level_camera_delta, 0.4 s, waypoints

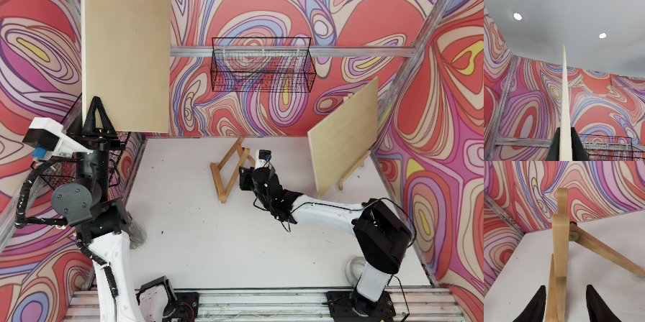R 11 684 522, -39 31 87, 87 43 24, 42. L -290 287 382, 7 -68 73, 97 -11 -20, 8. Camera 879, -1 77 64, 100 1 0

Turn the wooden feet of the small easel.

R500499500500500501501 L498468478515503506492
